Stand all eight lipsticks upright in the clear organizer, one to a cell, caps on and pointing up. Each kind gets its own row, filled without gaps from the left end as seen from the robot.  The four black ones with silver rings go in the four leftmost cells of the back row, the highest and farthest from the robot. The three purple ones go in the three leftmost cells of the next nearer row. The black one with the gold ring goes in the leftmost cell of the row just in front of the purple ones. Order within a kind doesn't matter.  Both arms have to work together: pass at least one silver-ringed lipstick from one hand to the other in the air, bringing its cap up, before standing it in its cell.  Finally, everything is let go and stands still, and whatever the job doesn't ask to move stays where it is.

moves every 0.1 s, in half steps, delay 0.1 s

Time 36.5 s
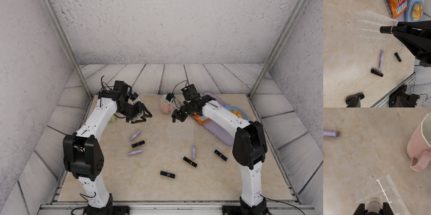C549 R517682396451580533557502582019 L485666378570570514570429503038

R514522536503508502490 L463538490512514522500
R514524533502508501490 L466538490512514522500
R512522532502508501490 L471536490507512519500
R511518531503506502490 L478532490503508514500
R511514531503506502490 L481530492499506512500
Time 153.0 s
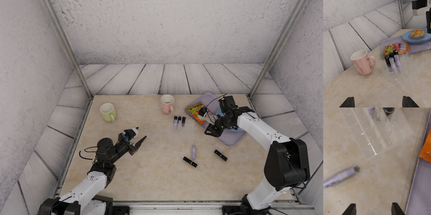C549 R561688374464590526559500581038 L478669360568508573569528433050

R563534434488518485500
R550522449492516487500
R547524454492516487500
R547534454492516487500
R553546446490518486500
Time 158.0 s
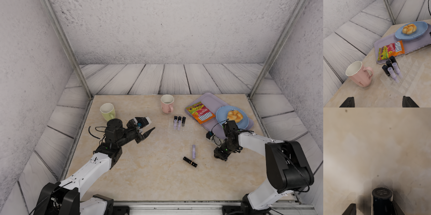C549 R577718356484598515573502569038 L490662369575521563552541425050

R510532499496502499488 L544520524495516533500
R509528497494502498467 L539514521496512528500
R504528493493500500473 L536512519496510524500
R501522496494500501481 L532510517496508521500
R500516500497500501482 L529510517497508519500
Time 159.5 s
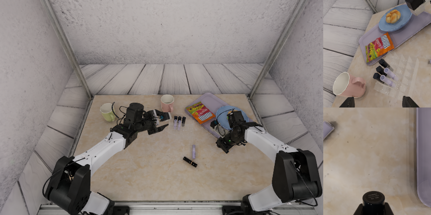C549 R577700362480596522582504557019 L506663375576540552530550419050

R468442486453538527490 L504500508
R464438488453538527490 L504500508
R457438493455538528490 L504498508
R453440495455540528490 L504500508
R445446497455540528490 L504498508
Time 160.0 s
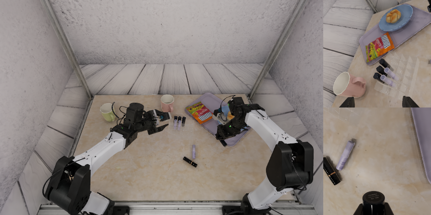C549 R573686364470595507591526533019 L506663375576540552530550419050

R440450501454540529490 L504498508
R430454504454538529490 L504500508
R426458506454538529490 L504498508
R424460510455538528490 L504498508
R420464512455538528490 L504498508
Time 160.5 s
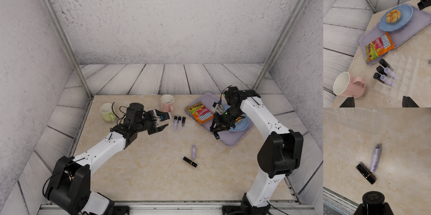C549 R563677368458590495590543504019 L506663375575540552530550419050

R420468516457538529490 L504498508
R418472518457540529490 L504498508
R417476520457540529490 L504500508
R415476523457540529490 L502502504
R414480525457540529490 L502504501
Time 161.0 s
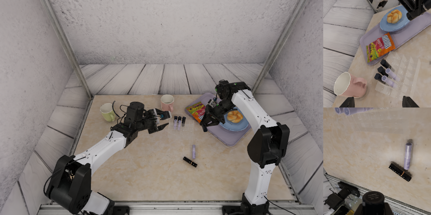C549 R550672372444582488581552473019 L506663376575540552530550419050

R415482527457540529490
R414484529458538530490
R414482536460538531490
R434486531472528524490
R440486530475526524490
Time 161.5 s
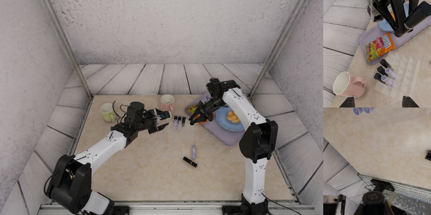C549 R536670376431571486564551443019 L506663376575540552531549418050

R442486529478524522490
R442488529478522522490
R450494524483516518490
R456496523486512517490
R461496522488510514490
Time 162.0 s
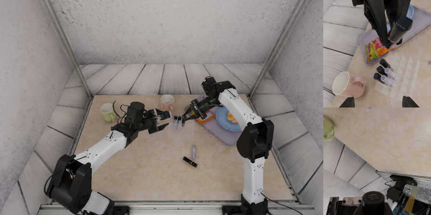C549 R529667379424563488551547428019 L506663376575540552531549418050

R463498519491508513490
R465498517491506513490
R467498517492504512490
R467498517492504512490
R467500517492504512490
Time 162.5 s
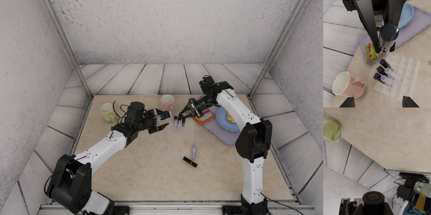C549 R525666381421560490544545422019 L506663376575540552531549418050

R471498514497502512490
R478496512501500510490
R482498509501498510490
R486500507500496507490
R487502506500496507490
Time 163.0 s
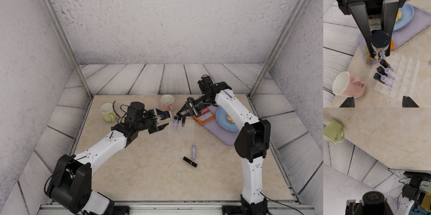C549 R523666382419559491541544420019 L506663376575540552531549418050

R487502506500496507490
R487502506500496507490
R487502506500496507490
R487502506500496507490
R487502506501496506490
R489500505
R493496503
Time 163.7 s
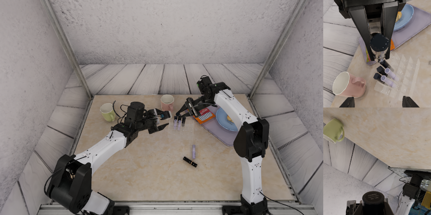C549 R522667382419557489541543420019 L506663376575540552531549418050

R496492502
R498494503
R498494503
R499496502
R499496502
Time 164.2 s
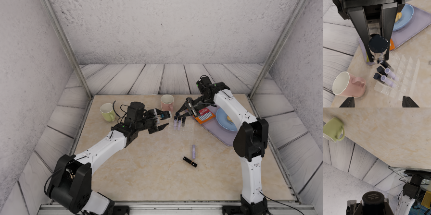C549 R521667383418556489541544420019 L506663376575540552531549418050

R499496502
R499496502
R499496502
hold
R499496502
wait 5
L520496506
L540490512
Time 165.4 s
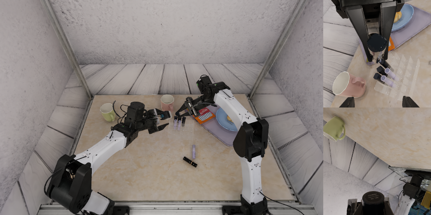C549 R521666383418556489541545421019 L506663376575540552530549418050

L551488514
L546490514
L533492512
L521496512
L515496510
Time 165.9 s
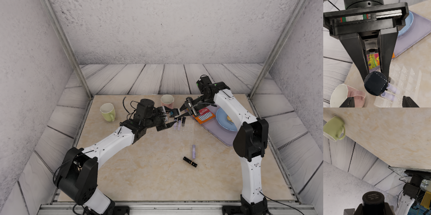C549 R521666383418556489541545421019 L516661378576540551529549418050

L513498509
L514498507
L516498506
L511500505
L508498506500498500494
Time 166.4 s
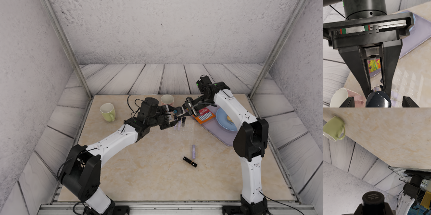C549 R521666383418556489541545421019 L520660379576540552530549418050

L508500506500498500494
L505500503498498499480
L503500502498500499483
L499500502498500499491
hold
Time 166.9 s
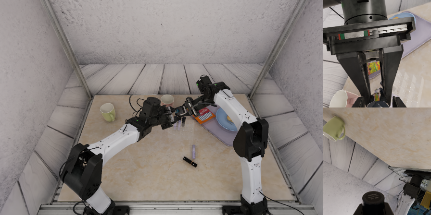C549 R521666383418556489541545421019 L521660380575540552530549418029

hold
hold
L499500502500500500471
L497500501500500500471
L497500501500500500481
L499500502500500500481
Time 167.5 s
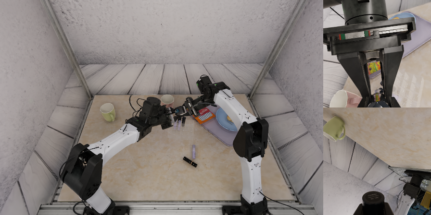C549 R521666383418556489541545421019 L521659380575540552530549418019

L500500500500500500481
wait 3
R500500500500500500520
R500500500500500500520
R500500500500500500517
hold
R519488501
R538474504
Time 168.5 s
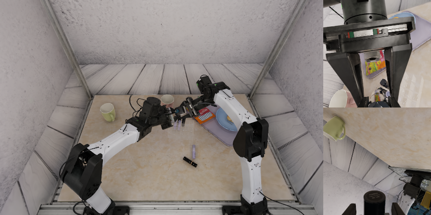C549 R521666383418556489541545421038 L521660380575541552530549418019

R559470494506494487500
R576476483511490476500
R578504458514484464500 L497500519485500504490
R573532438515482455500 L492500541473500508490
R566552426516480451500 L489508553461502512490
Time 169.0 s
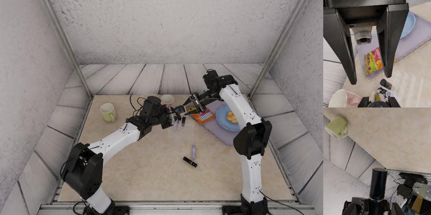C549 R529661383422562491548550428038 L522659381575542551530547417019

R563542424526480450500 L482526548451502516490
R552532429537478452500 L483552532443504517490
R544534438540476454500 L487570520439506520490
R540544450540476454500 L487582508436506520490
R540554462540478454500 L486584503437506518490
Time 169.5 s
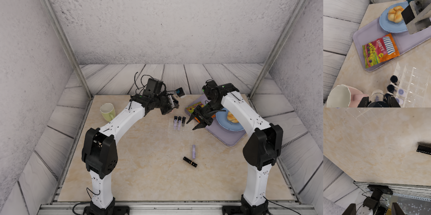C549 R537671368443581488570541441038 L521660396571558541529529409019

R540562469541480453500 L486586493440506518490
R539560473541480453500 L484588487444506516490
R538558479543482454500 L479582484453502512490
R538558487544482455500 L475574483462500511490
R537560491544482455500 L477558485474500507490
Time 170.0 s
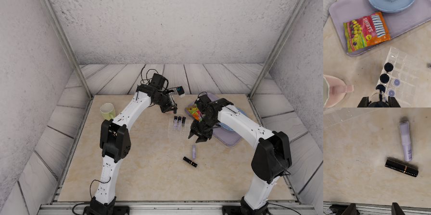C549 R540685358467594495587529460038 L519674401564573522527505404020

R535560497544482455500 L482540491484500502490
R534560503544482455500 L488526492489502498490
R533558508543484457500 L491526492491502499490
R531534515535490468500 L494520491492504497490
R529524522534494474500 L496520492492504497490
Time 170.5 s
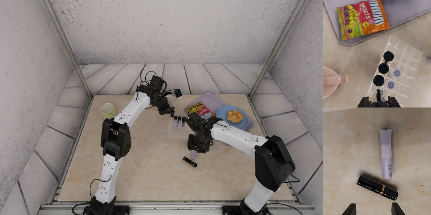C549 R542701352490599508597512478038 L516679401562576519529500404020

R526520522532496478500 L497518491492504497490
R526526512528494476500 L498518489492504497490
R523520508523494479500 L498518489493504500490
R522514514520498484500 L498520489493504500490
R523514515515502488500 L498520489493504500490
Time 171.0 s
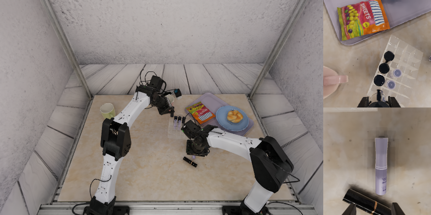C549 R543707353498598519599504485038 L516679401562576519529500404020

R523514513512502489500 L498520489493504500490
R523518508509502489500 L498518489493504500490
R523522506508502488500 L498518489493504500490
R524526504505502489500 L498518489493504500490
R524522504505504489500 L498518489493504500490
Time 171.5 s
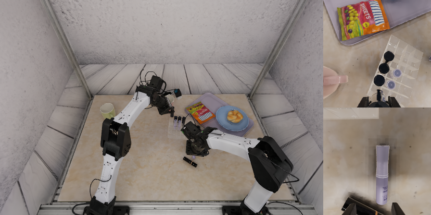C549 R543709354498597523599505486038 L516679401562576519529500404020

R525516502505504489500 L498518489493504500490
R525510502505504489500 L498518489493504500490
R526508501505504489500 L497518491493504500490
R526508501505504489500 L497518491493502500490
R527508499503504488500 L497514493
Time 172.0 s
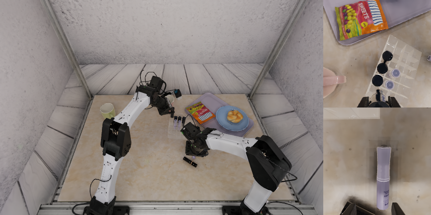C549 R543710355498597523599505486038 L516679401563576517528498404020

R527508499503504488500 L497508493
R527506499503504488500 L498502496
R527506499503504488500 L499502497
R527508499503504488500
R527506499503504488500
R527508499503504488500
R527508499503504488500
R527506499503504488500
R527506499503504488500
R527506499503504488500
R527508499503504488500
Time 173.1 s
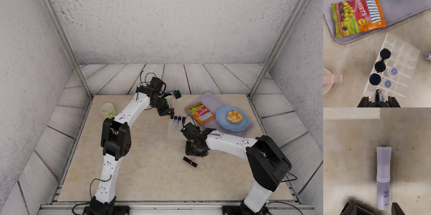C549 R543710355498597523599505486038 L516681400563576515528496404020

R527506499503504488500
R523506498502502489500
R521506497501502491500
R521506497501502491500
R519506496503502492500
R519506496503502492500
R520506499503502492500
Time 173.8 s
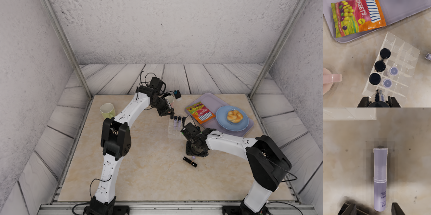C549 R544711355500597524599503485038 L516681400563576515528496404020

R516502501503502492500
R516500501503502492500
R516500501503502492500
R516500501503502492500 L495502504
R516500501503502492500 L491506506500498500490
R516502501502502494500 L489510509
R514502500502502494500 L491510506500496500490
R511502498 L497514505
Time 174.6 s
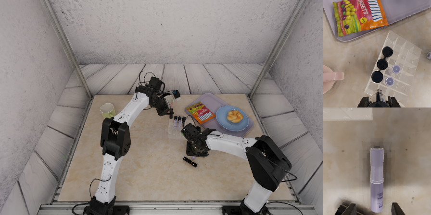C549 R545711355502597524599502485038 L515681401563576516529496404020

R511502498 L501520503
R509502497 L504516505
R509502497 L503518507
R509502497 L504520508
R509502497 L503522507
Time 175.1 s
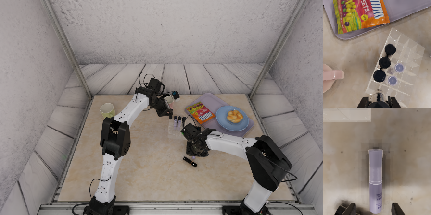C549 R545711355502597525599502485038 L514684401563576516529496404020

R508502498 L504524505
R509502497 L502524504503498499490
R507502497 L502526504
R507502497 L502524504
R507502497 L503512509
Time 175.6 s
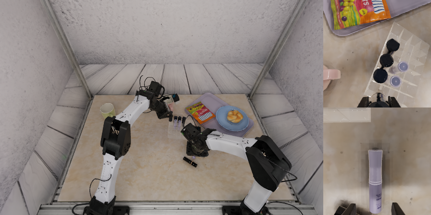C549 R545711355503597525599501485038 L514689401562577515529495404020

R507502497 L503506509507498497490
R507502497 L503506507
R507502497 L502504504
R504500498 L502496504
L502494504
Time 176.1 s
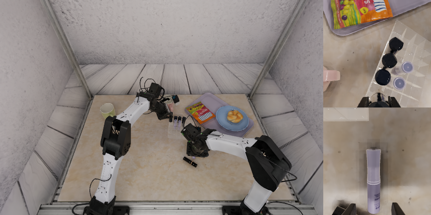C549 R545711355503597525599501485038 L515691402563576516529497404020

L501496503
L502496501
L502496501
L502496501
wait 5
L500496500
L498496499
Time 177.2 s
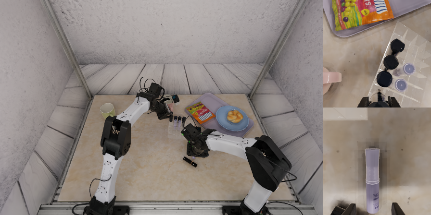C549 R546711355504597525599500485038 L515691403563575517529498404020

L498496499
L498494499
L498494499
L497494498
L497494498
L498494499
L498492499
L498492499
